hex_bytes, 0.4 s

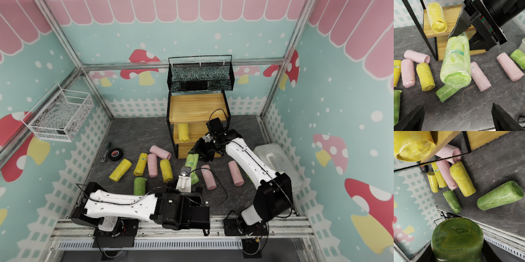R -29 670 408, -71 70 6, 66 70 -29, 40. L -51 628 253, 11 57 82, 99 4 -16, 81. Camera 893, -1 77 64, 100 2 0

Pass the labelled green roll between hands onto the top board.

800800800800800800FFF89D7D1AAC7A974D8251F7
